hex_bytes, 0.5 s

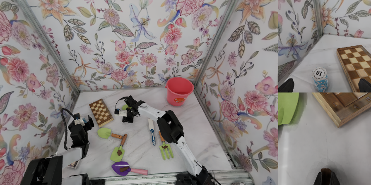R -143 793 445, -60 80 -2, 0 3 100, 13. L -415 690 398, -43 20 88, 90 9 42, 94. Camera 822, -2 73 68, 100 3 0

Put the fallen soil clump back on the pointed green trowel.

9077FA6A17FC8047FBE98800800800800800800000
